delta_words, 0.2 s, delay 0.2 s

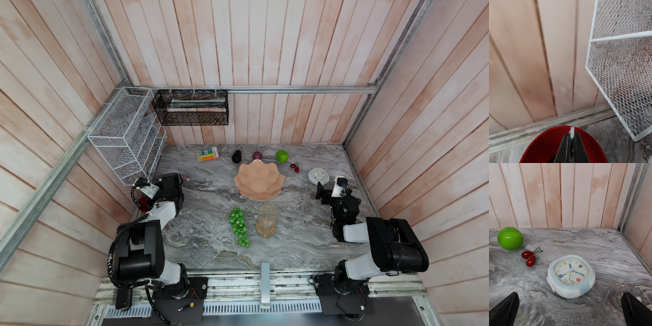R 386 765 498, 4 16 99, 100 1 -5, 94. L -430 742 431, -91 32 27, 29 -1 96, 4. Camera 891, 0 77 63, 100 0 0

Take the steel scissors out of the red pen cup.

R right 0 L right 1 up 25 near 1 tipnear 1 cw 1 tipright 1 close 4
